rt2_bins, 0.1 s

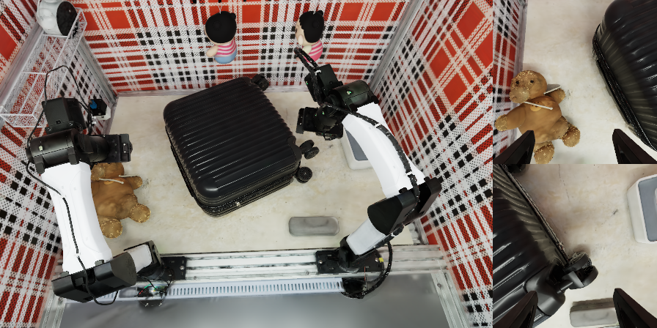R 325 -199 273, 38 0 -93, -16 -99 -6, 76. L 254 351 317, 56 0 -83, 0 -100 0, 72. Camera -166 17 930, 50 -1 -86, -4 -100 -1

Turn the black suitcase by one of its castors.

0 127 128 126 131 128 114 39 128 128 128 128 128 128 50
